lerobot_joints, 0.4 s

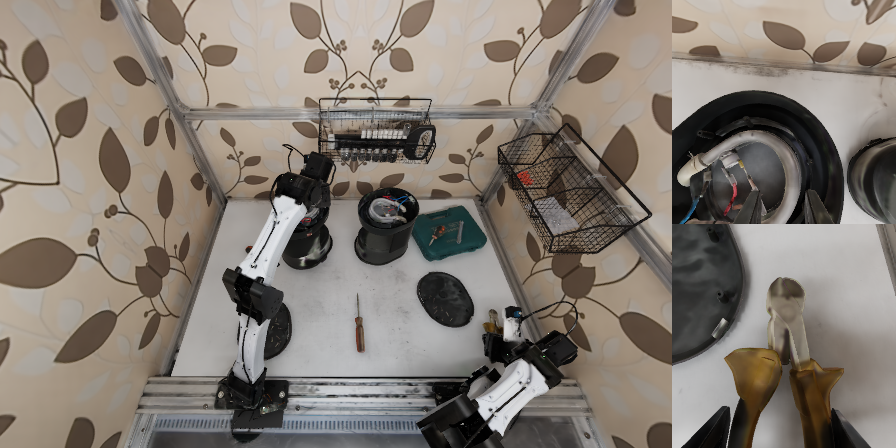R joints -61 35 20 -51 -25 -45, 136 -400 55, 55 -11 -83, -18 -98 1, 60. L joints -25 122 142 -75 -18 -24, 487 141 290, 65 7 -76, 10 -100 0, 27. Camera -97 55 909, 61 2 -79, 1 -100 -2
{"right_j1.pos": -61.0, "right_j2.pos": 34.7, "right_j3.pos": 20.1, "right_j4.pos": -50.8, "right_j5.pos": -25.1, "right_j6.pos": -44.7, "right_grip.pos": 64, "left_j1.pos": -25.4, "left_j2.pos": 121.8, "left_j3.pos": 141.5, "left_j4.pos": -74.8, "left_j5.pos": -18.2, "left_j6.pos": -24.2, "left_grip.pos": 29}

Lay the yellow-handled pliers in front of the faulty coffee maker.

{"right_j1.pos": -61.1, "right_j2.pos": 34.5, "right_j3.pos": 20.5, "right_j4.pos": -51.2, "right_j5.pos": -26.0, "right_j6.pos": -45.0, "right_grip.pos": 55, "left_j1.pos": -25.4, "left_j2.pos": 121.8, "left_j3.pos": 141.5, "left_j4.pos": -74.8, "left_j5.pos": -18.2, "left_j6.pos": -24.2, "left_grip.pos": 28}
